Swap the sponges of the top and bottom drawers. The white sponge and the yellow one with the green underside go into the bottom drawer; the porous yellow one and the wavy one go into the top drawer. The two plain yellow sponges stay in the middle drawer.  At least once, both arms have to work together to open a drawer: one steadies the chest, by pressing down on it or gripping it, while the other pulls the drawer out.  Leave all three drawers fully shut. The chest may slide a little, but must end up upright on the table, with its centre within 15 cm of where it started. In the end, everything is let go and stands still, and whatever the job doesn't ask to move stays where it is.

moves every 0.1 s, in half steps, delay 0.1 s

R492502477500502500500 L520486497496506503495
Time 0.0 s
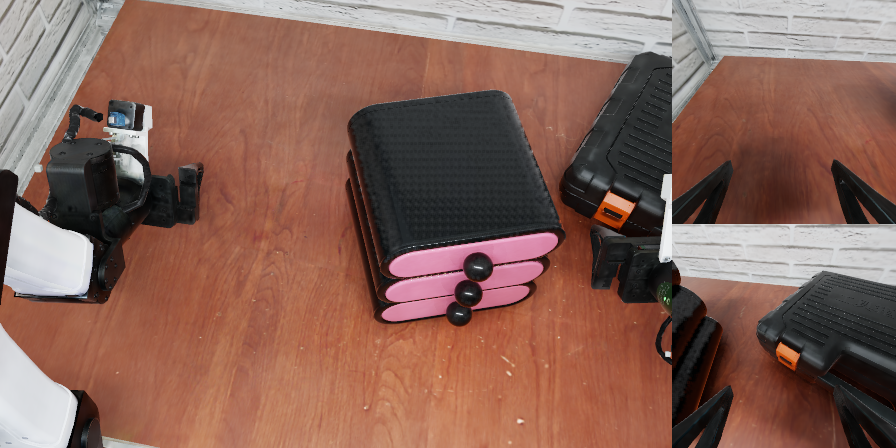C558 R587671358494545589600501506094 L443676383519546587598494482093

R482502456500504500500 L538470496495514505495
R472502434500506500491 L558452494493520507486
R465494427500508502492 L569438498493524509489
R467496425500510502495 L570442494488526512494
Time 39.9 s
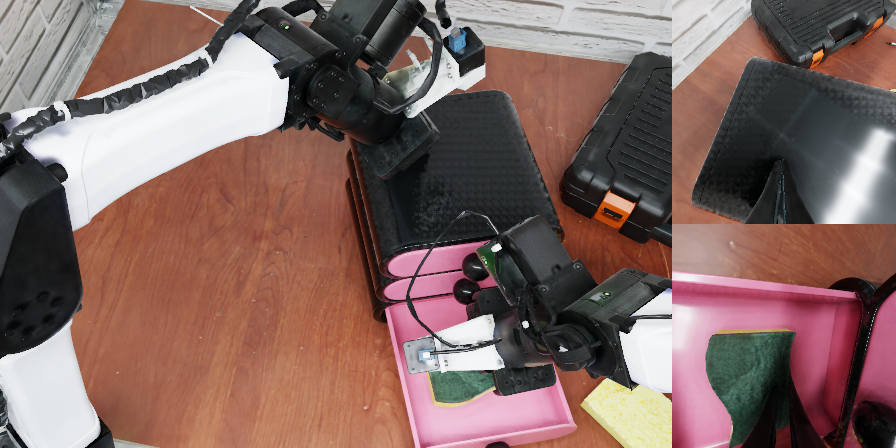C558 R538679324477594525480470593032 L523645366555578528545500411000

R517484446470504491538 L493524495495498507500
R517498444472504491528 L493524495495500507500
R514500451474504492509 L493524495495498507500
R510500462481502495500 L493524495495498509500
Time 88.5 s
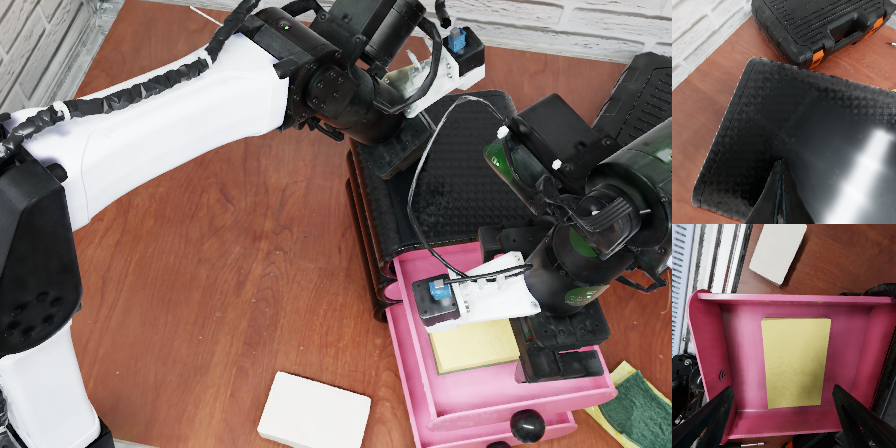C558 R538648315483599503480494598092 L522645366555578528545500411000

L493524493493500507500
R495506509496500501500 L493522495495500509500
R491512516492500499500 L493522495495500509500
R485516521489500498500 L493522495493498507500
R488518522487500498500 L493524495493498507500
R492510512492498499500 L493524495493500509500
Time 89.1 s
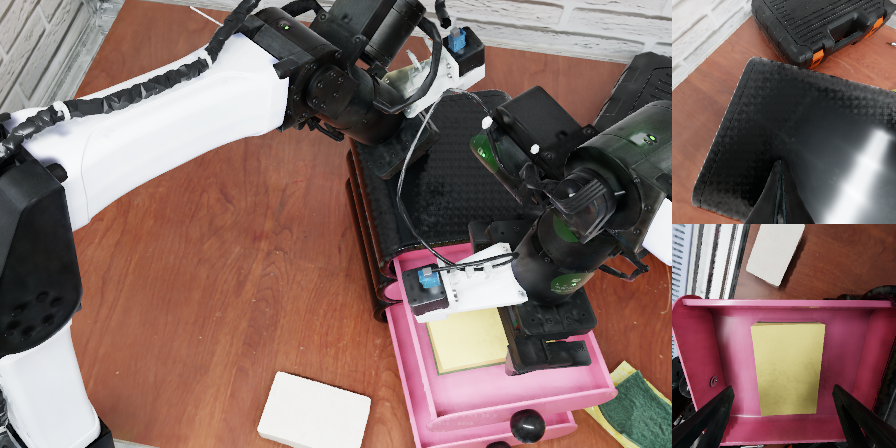C558 R536650318484599498481499598092 L522645366555578528545500411000

R499504504 L493524493495500509500
L493524495495500509500
R501498496 L493524495493498507500
R502516498 L493524495493498507500
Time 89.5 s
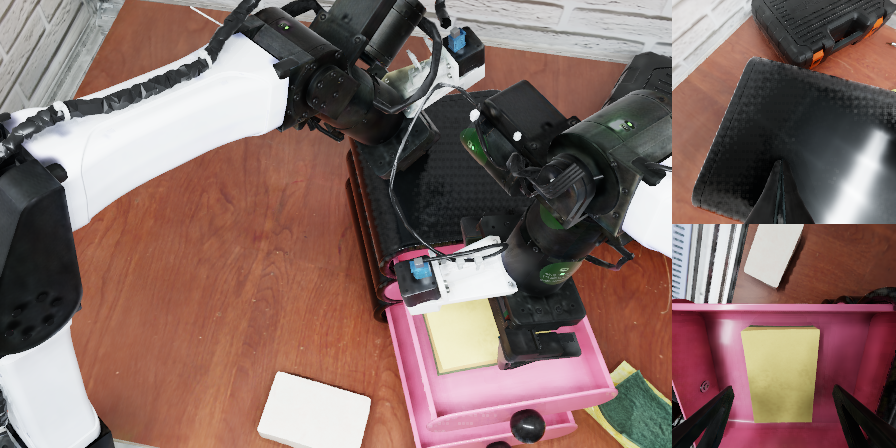C558 R535651319484599496481501598092 L522645366555578528545500411000

R502532498 L493524495493500509500
R502550498 L493522495495500509500
R502558500 L493522495495500507500
R499540504 L493524493493498507500
R497520507 L493524495493498507500
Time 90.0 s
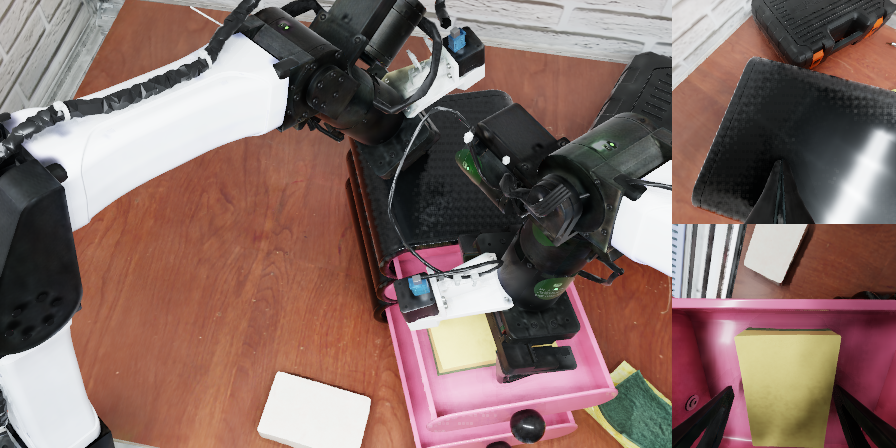C558 R536658318486599494481504598092 L522645366555578528545500411000

R497508507 L493524495495500509500
R500508502 L493524495493500509500
R502508500 L493522495495500507500
R502506500 L493522495495498507500
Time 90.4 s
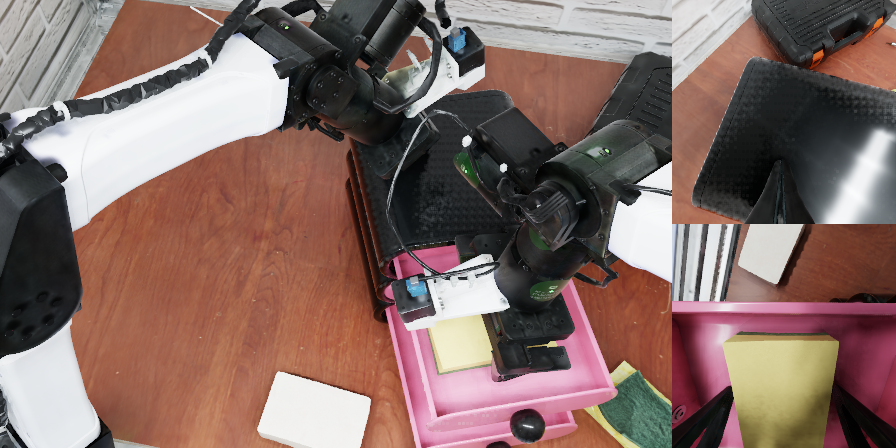C558 R535659319484599496481501598092 L522645366555578528545500411000

R504506497500500500460 L493524495493498507500
R503506495500500500460 L493524495493500509500
R505504493498500498460 L493524495495500509500
R504504497499500496460 L493522495495500507500
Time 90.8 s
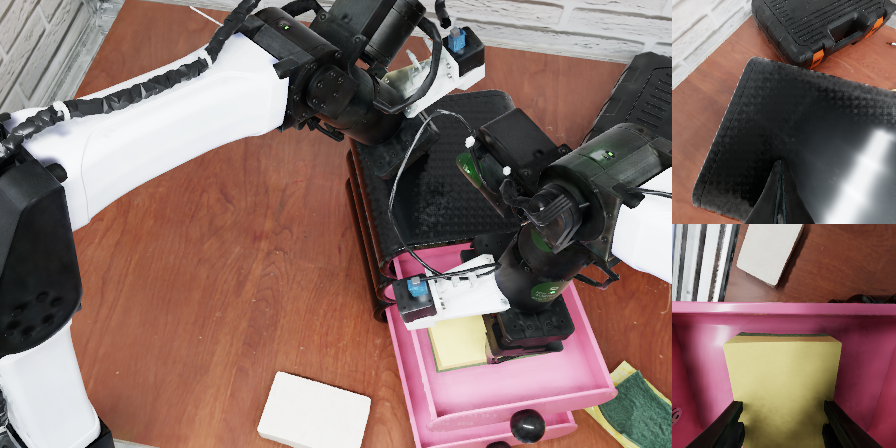C558 R535659319483598497481500598057 L522645366555578528545500411000

R504506497497500496460 L493524495493498507500
R504504497497500496460 L493522495493498507500
R504486497 L493522495495500507500
R504468497 L493524495495500507500
R504438497 L493524495495500507500
